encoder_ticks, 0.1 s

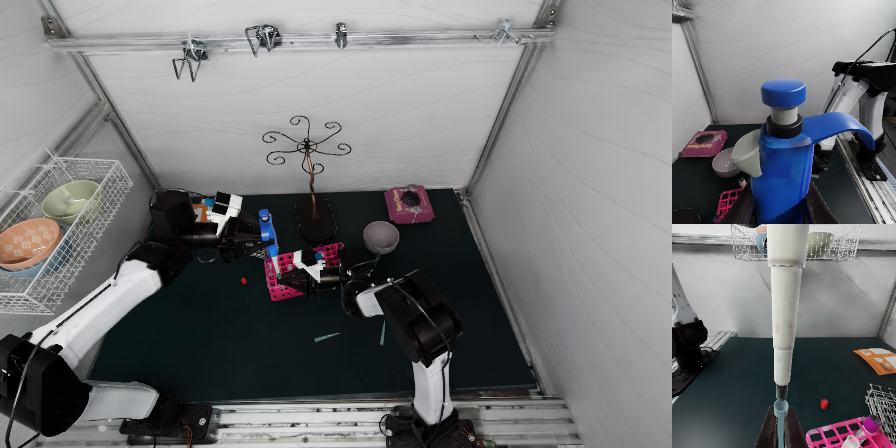R joints 32 112 49 64 -63 1, 289 54 175, -9 100 1, 100 9 2, 7. L joints -16 78 63 5 68 11, 295 61 346, 9 -99 -5, -100 -9 -3, 32. Camera -112 -110 876, 64 5 -77, 6 -100 -1
2410,3317,2610,2781,1336,2059,7,1867,2934,2767,2101,2825,2175,32

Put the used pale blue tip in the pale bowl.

2392,3297,2595,2738,1329,2037,0,1867,2932,2770,2105,2827,2176,0
